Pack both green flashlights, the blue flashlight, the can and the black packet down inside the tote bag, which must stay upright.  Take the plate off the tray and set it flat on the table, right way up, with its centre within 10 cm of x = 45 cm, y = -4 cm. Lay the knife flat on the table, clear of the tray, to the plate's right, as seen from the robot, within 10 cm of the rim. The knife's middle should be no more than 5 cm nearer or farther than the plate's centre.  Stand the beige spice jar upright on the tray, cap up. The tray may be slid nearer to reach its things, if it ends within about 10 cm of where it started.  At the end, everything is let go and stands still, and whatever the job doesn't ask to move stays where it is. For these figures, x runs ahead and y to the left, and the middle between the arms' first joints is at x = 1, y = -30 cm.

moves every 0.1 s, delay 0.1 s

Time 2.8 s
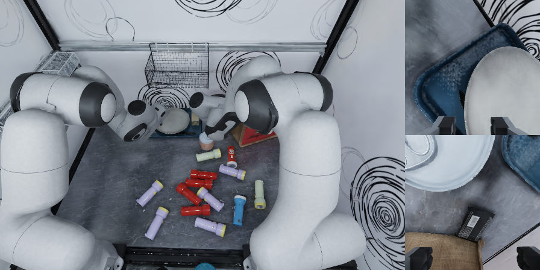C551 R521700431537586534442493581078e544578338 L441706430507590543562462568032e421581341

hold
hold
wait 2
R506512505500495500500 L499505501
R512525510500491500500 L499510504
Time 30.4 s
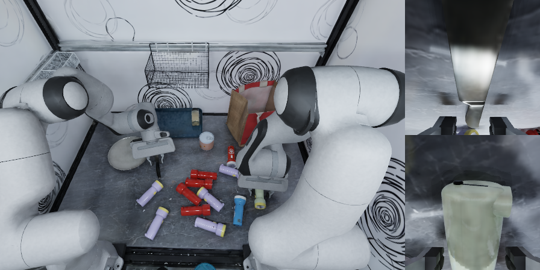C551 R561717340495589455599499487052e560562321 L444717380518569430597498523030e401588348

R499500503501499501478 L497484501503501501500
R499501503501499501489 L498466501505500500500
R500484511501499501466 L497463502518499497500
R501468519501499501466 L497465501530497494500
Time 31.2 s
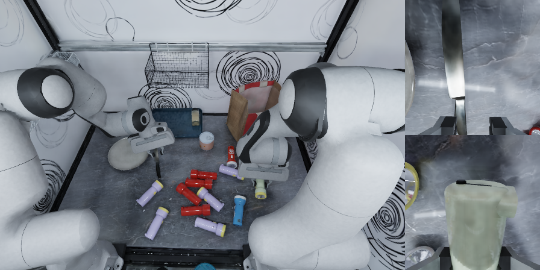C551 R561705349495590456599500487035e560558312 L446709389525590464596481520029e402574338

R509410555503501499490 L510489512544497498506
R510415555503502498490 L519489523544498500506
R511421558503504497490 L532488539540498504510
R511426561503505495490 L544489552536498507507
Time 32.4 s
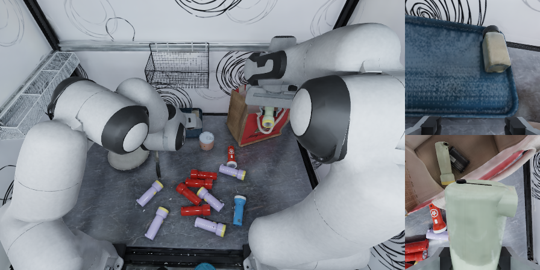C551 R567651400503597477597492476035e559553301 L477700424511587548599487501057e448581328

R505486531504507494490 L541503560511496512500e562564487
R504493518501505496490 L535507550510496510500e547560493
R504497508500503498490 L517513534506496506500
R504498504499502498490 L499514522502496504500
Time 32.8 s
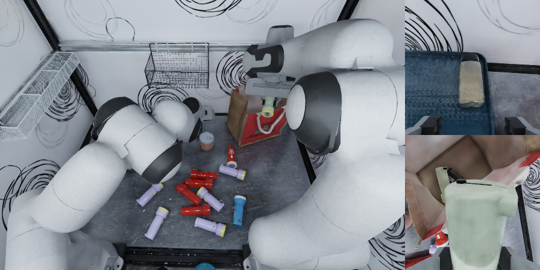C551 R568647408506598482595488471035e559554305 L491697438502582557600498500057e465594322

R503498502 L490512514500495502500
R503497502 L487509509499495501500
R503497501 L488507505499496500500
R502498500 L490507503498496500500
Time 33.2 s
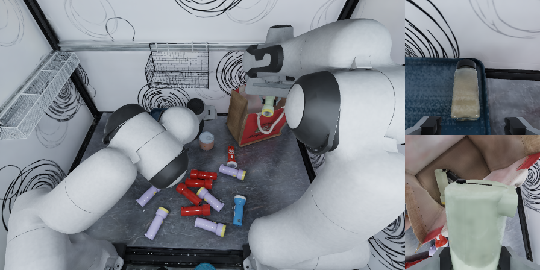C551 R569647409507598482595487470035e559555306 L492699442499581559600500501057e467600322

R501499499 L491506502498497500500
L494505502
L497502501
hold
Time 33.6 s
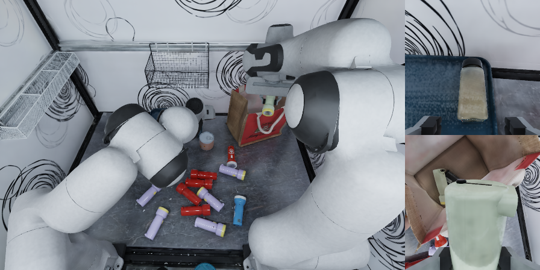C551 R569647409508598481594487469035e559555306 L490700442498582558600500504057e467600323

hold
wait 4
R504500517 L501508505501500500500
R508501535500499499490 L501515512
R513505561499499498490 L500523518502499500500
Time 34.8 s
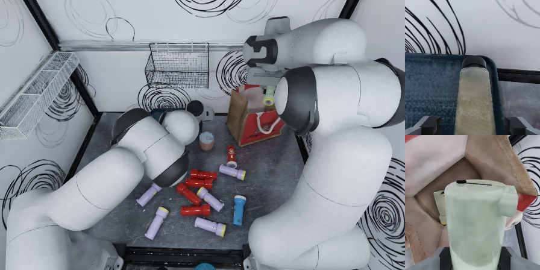C551 R573650428511598481594484469035e560563322 L489707448496581559600501505057e467609327

R504589522 L502518517
R502588513 L503511512
R501584508 L503506508
R501572506 L503502505
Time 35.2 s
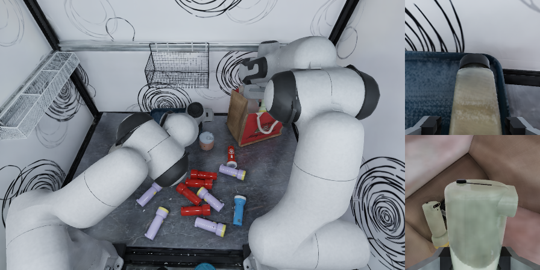C551 R575676434512597478594482471035e561575336 L489713451496581559600502505057e467615330

R501561504 L502500504
R501545503 L501500503
R501533503 L500500502
R501524503 L500501501500500499486
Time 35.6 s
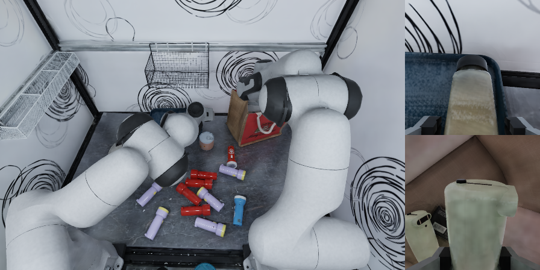C551 R575695434512597478594482471035e561583343 L490713452497580559600501505057e466616331

R501520504 L500501500500500499486
R501513504 L500500500500500500485
R501508504 L500500499500500500490
R501503504502500500518 L501484492500501500460
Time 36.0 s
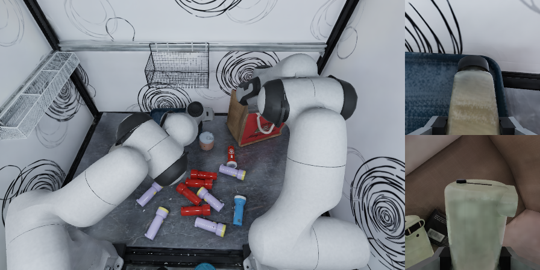C551 R575701434512597478594482471035e561586345 L490713453497581559600500505042e466616331

R501500505503500500518 L501468484500502500460
R500500504502500500518 L497465475499517500460
R500501502501500501505 L492463465497533500490
R500483500 L483471457496543500490
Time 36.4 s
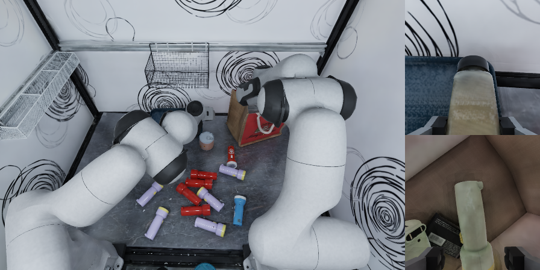C551 R575701435512597480594482471053e561586345 L491710451501581559600500498042e463611332

R500483499 L480473464497536500490
R500465498 L477474463499537500490
R500469495 L484477467501529501490
R500446493 L482484451501533500490
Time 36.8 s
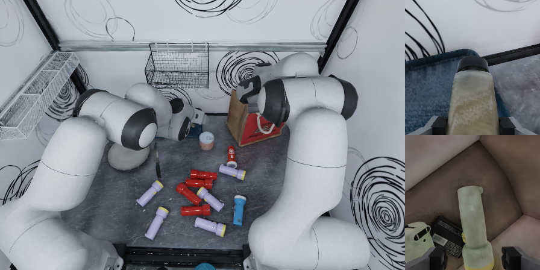C551 R575697437512598482594483471050e561584344 L486706444522583551593498463042e442596343

R500455492 L486488454501526500490
R499437491 L479490439501533500490
R499423491 L469490426502533500490
R498409490 L461490412503533500490
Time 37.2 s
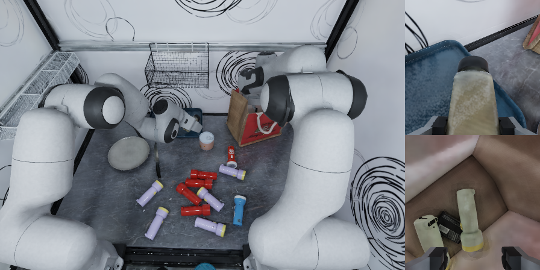C551 R576683437513598482594482470050e561579339 L482705433536583542578497438042e421590347

R494403480496498503500 L454490404504527500490
R489404469495498504500 L454491399504521500490
R479430444491497507508 L459496400504516500490
R471455423487496510508 L464500404504513500490
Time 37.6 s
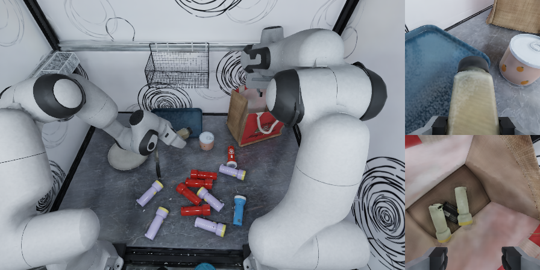C551 R575656434513597480593481469051e560569330 L468705412547582533561497420042e399586347

R465484405486496512505 L476510429503509500490
R464502395486496512500 L486519453502506501490
R464516391487496512500 L493520475502503501490
R465523390489496511500 L499519487503503501490
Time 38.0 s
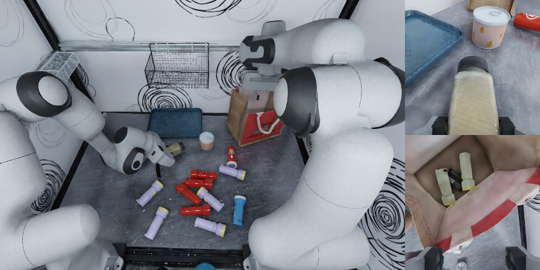C551 R566650414505595468595485472057e559560317 L460709393550581530554497416042e393584344

R467530392492496510500 L502513492503502500490
R468536396495497509500 L503509494503502501490
R470543400498497508500 L502504496502502501490
R471547403499497508500 L502502497e501503502
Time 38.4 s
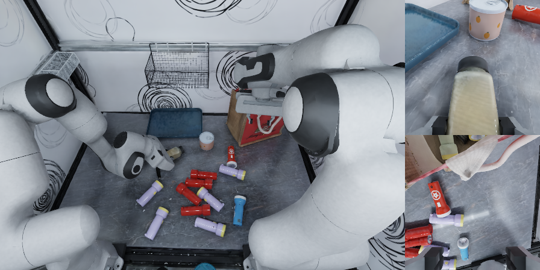C551 R556659388500591459596489475057e557554304 L460713391551581530554498416042e393587346

R473550406500498507500 L501501497502501501529e500502501
R474551408501498507500 L501501496502501501529
R474552410501498506500 L502501495501501500536
R475552412501498506500 L501501494500500500517
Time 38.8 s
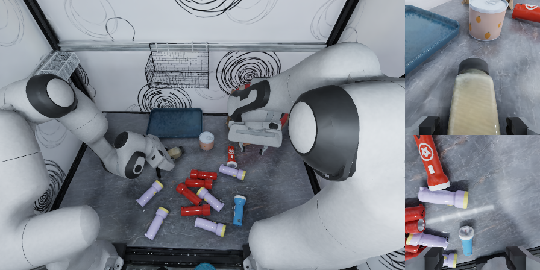C551 R548676364496590457597493476057e556551295 L460713392550581531553500415068e394587347

R476550414501498506500 L501503495495500507500
R477549417501498506500 L502503498491500514500
R482539431501498505500 L506502501484501524500
R487530445501499504500 L508497506480501533500
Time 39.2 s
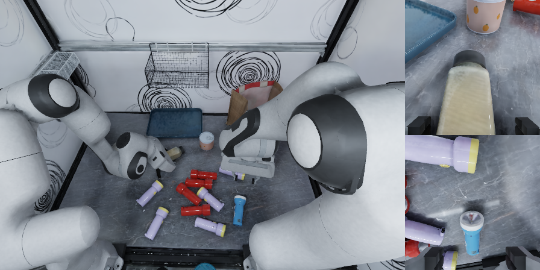C551 R540692341493590456597497477057e554551292 L460716390546585527553498415076e396586346

R493517466501499503500 L509491511478501538500
R500500500500500500500 L500500500500500500500
R500500500 L500500500500500500500
L503495503
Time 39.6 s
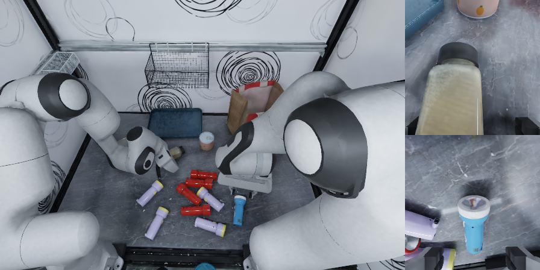C551 R537697333492590457597497477057e553551292 L463717389537591520551498414076e405582344

R501501496 L504495502
R501501495 L502496501
R501501495 L500497501
R501501495 L499498501
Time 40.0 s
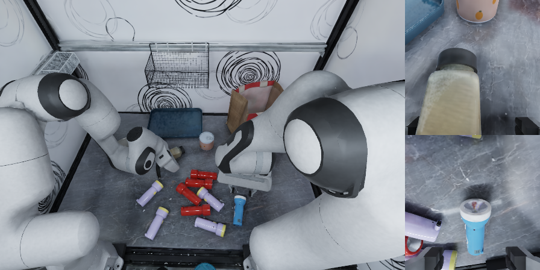C551 R537697334492590457597497477057e553551293 L464717389538590521551498414076e405582344

R501501495 L499498501
R501509489 L498495504499500502500
R501517483499500502500 L496493506498499505500
R500528477 L495490509496499509500
R500537474500499503500 L495488512493498513500
R499540475500498503500 L497488512491497517500
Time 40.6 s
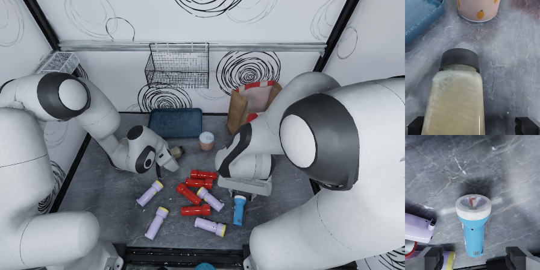C551 R537701330492590457597497476057e552552297 L463716390535592519550499414076e407580343

R497540477500498503500 L501487511489497519500
R496535482500498502500 L504488509489497520500
R496530486 L506490508488497520500
R497524490 L505492507488497520500
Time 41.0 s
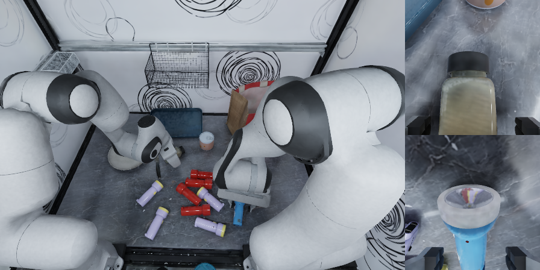C551 R537711323490589456597499476057e549556309 L463715392519598510550499414076e418575337

R497519493 L503494507488497520500
R497513497 L502496507488497521500
R497508500 L501497507488497521500
R498504502501498502480 L501498508489498521500
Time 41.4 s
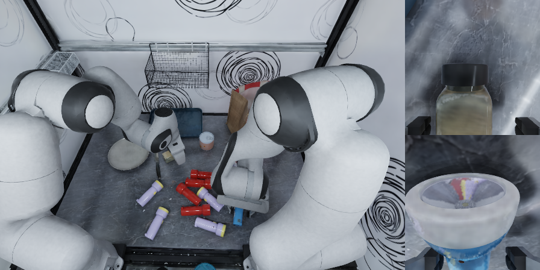C551 R537716320491589456597498477057e547560316 L464714392500600497551498414076e428574333

R498502503501498502480 L501500509489498521500
R499501503501499502478 L502503510489498522500
R499501503501499501490 L502505511489498522500
R501487509501499501466 L502505511489498522500
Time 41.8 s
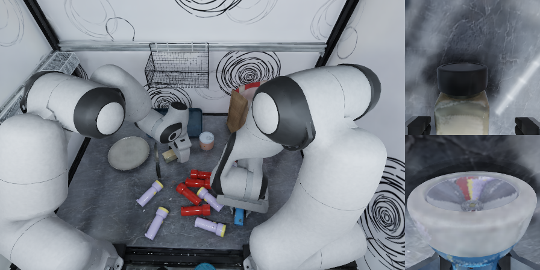C551 R536717320490589456597499477035e547560316 L465713392482597485551497414076e433576332

R502472515501499500466 L503505512490499522500
R505451530501500500466 L502504512492499518500
R508432540 L502504511495499515500
R510423552503502500490 L500503510498499511500
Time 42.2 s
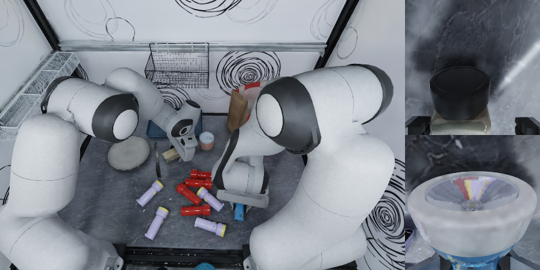C551 R537712326490589456598501479035e549558311 L466714393466591475552496414076e438581335

R512421557505503500490 L498501509500498509500
R515425559505503499490 L497499508501498507500
R517430559504504499490 L497497507501499506500
R518434560503504498490 L498496506501499505500
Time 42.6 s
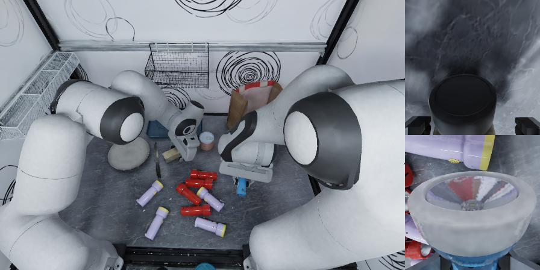C551 R539692345487591461598505478035e554551294 L466716394462589473552496415076e440585336

R518437561503504498490 L498496505501499505500
R518438562503503498490 L499497504501499504500
R517439562502503498490 L500499503
R518441564502504498490
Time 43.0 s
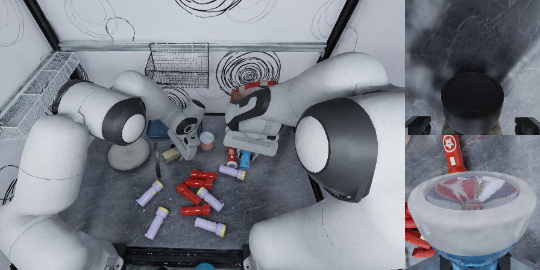C551 R542674365484593468597508477035e556550289 L466714395459587474553499415076e441585336

R519444566503504499490
R521450569503505499490
R523456572504505500490
R525466573505505501490
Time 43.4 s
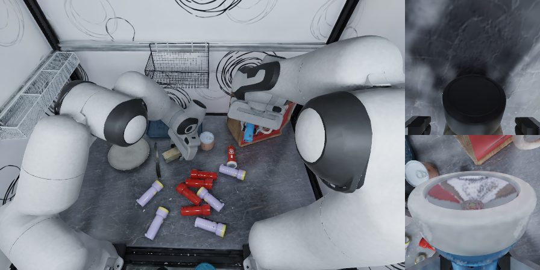C551 R546657385481595476596512474035e557551292 L466715395458587474553500415076e442586336

R526474574506504502490
R522485561504504503490
R518493548503503503490
R512497528501502502490
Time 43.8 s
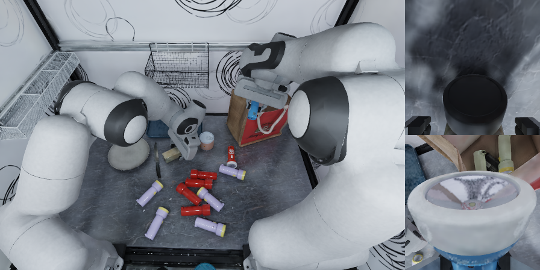C551 R552650406478597486594517472035e558553301 L466715395458587474553500415076e442586336

R508498514
R506497505
R505495500
R505494498
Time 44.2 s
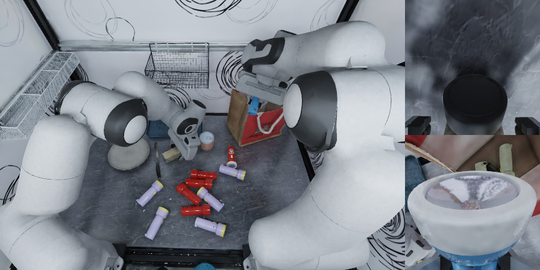C551 R554650411477596487594519471035e559555307 L466715395458587474553500415076e442586336

R505494498
R505495497
R504496496
R502497496
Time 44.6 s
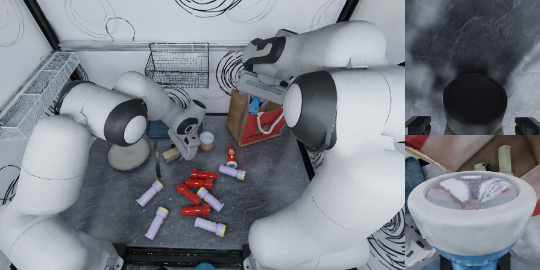C551 R555650412476596487594519471035e559555307 L466715395458587474553500415076e442586336

R501497497
R500498497
R500498498
R500499498
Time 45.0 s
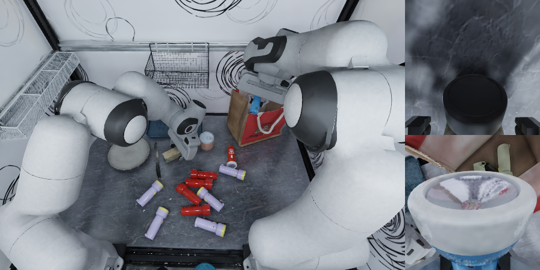C551 R555649411476596486594519470035e559555307 L466715395458587474553500415076e442586336

hold
hold
hold
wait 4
L500500499500500500477
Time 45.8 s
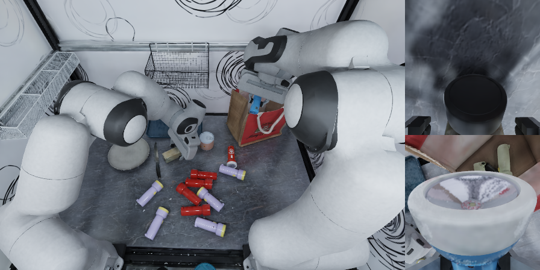C551 R555649411476596486594519471035e559555306 L466715395459587474553500415076e442586336

L499499499500500500477
L499500499500500500478
hold
L499500499500500500483
